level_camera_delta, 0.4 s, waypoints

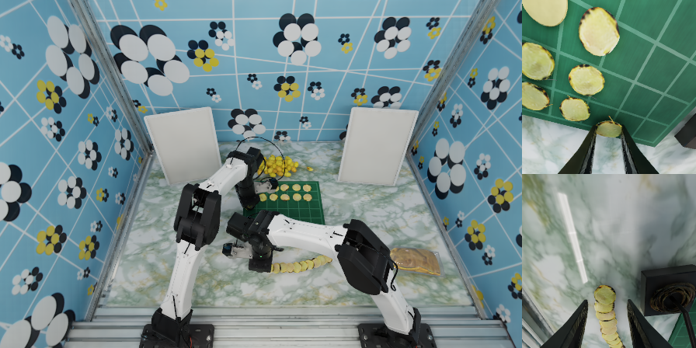R -10 849 319, -4 100 1, 10 -1 100, 50. L -52 858 541, 6 100 0, 36 -2 -93, 32. Camera 882, -1 78 62, 100 1 0

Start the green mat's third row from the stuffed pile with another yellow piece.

R506522495498501494501 L502496501502500499489
